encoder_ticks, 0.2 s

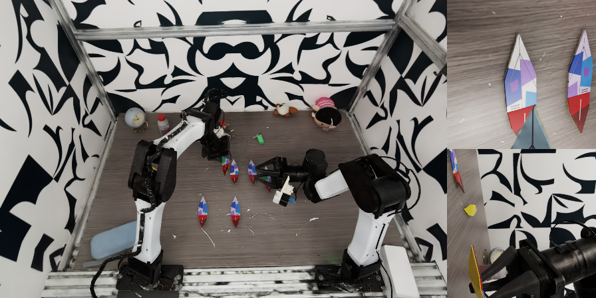R joints 19 111 37 70 -71 -93, 297 -39 150, 1 100 -1, 1 1 100, 57. L joints -21 121 100 -56 23 -25, 395 76 100, 3 -42 -91, 0 -91 42, 32. Camera -148 70 882, 60 1 -80, 1 -100 -1
2262,3313,2468,2841,1239,990,57,1804,3420,3184,1414,2305,1766,32

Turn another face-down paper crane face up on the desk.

2262,3313,2468,2841,1239,990,57,1778,3483,3286,1279,2148,1745,27
